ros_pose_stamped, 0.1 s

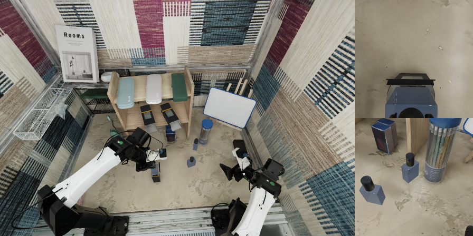R 210 -297 209, 77 48 -41, 53 -85 0, 92. L 220 73 191, 3 -42 -91, -100 -6 -1, 23. Camera -83 -31 900, 64 -4 -77, -6 -100 0
right_pose: {position: {x: 0.2095, y: -0.2969, z: 0.2088}, orientation: {x: -0.808, y: -0.231, z: -0.522, w: 0.148}}
right_gripper: {position: 0.0920}
left_pose: {position: {x: 0.2198, y: 0.0726, z: 0.1906}, orientation: {x: 0.710, y: -0.670, z: 0.161, w: 0.146}}
left_gripper: {position: 0.0226}

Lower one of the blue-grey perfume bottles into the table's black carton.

right_pose: {position: {x: 0.2094, y: -0.2967, z: 0.2085}, orientation: {x: -0.808, y: -0.231, z: -0.522, w: 0.149}}
right_gripper: {position: 0.0923}
left_pose: {position: {x: 0.2245, y: 0.0712, z: 0.1768}, orientation: {x: 0.715, y: -0.668, z: 0.147, w: 0.142}}
left_gripper: {position: 0.0182}
